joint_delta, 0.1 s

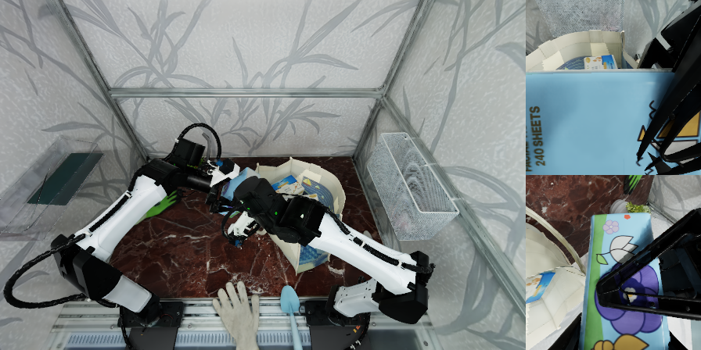R joints 62 78 88 -48 27 -110, 241 -14 359, 73 41 -55, 6 76 64, 57. L joints -28 90 92 -51 56 43, 265 7 336, -7 -90 -43, -100 7 1, 95. Camera -124 -60 881, 65 -1 -76, -1 -100 0

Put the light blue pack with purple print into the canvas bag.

R501500506494504502483 L500500500501500500500
